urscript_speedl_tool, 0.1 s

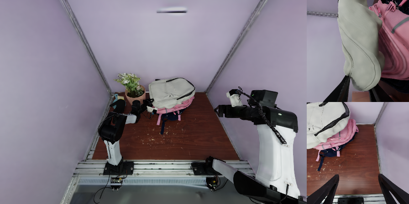R 423 457 317, 2 75 66, 100 -1 -1, 86. L -8 619 528, 73 8 68, -2 100 -9, 33. Camera 790, -1 77 64, 100 1 0

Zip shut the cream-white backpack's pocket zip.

speedl(in_tool([-0.074, 0.131, -0.083, -0.13, 0.02, 0.16]), a=5) # right
rq_move(0) # right
speedl(in_tool([0.045, -0.045, -0.004, 0.12, -0.03, -0.02]), a=5) # left
rq_move(255) # left
